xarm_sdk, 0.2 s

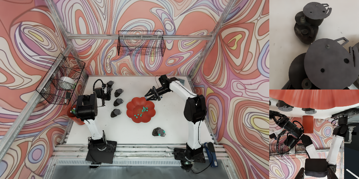R 329 12 193, -34 85 -39, -93 -38 -2, 30. L 435 380 40, 80 0 -61, 2 -100 2, 55. Camera -143 55 895, 61 7 -79, 10 -99 0
right.set_servo_cartesian([329.0, 11.9, 192.6, -177.7, 66.9, -65.8])
right.set_gripper_position(268)
left.set_servo_cartesian([435.3, 379.9, 40.2, 178.5, -52.7, 2.2])
left.set_gripper_position(500)

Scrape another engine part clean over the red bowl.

right.set_servo_cartesian([329.1, 11.9, 192.7, -177.6, 66.9, -65.7])
right.set_gripper_position(0)
left.set_servo_cartesian([446.6, 403.1, 39.3, 182.0, -58.5, 5.3])
left.set_gripper_position(137)
